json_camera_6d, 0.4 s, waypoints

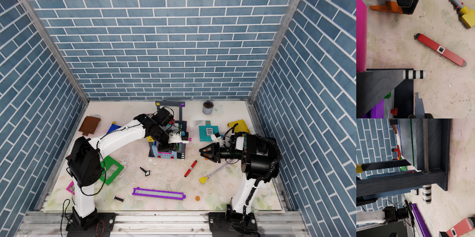R 125 175 881, -95 5 31, 27 65 71, 37. L -16 147 840, 51 57 64, -7 77 -63, 10. Camera 875, -2 -63 -78
{"right": {"position": [0.125, 0.175, 0.881], "rotation": [0.172, -0.757, 0.631, 0.267, 0.652, 0.710], "gripper": 0.037}, "left": {"position": [-0.016, 0.147, 0.840], "rotation": [0.855, -0.278, -0.438, -0.071, 0.774, -0.629], "gripper": 0.010}}

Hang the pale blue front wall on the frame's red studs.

{"right": {"position": [0.125, 0.175, 0.881], "rotation": [0.172, -0.758, 0.629, 0.269, 0.651, 0.710], "gripper": 0.038}, "left": {"position": [-0.015, 0.145, 0.840], "rotation": [0.854, -0.276, -0.441, -0.070, 0.779, -0.624], "gripper": 0.000}}
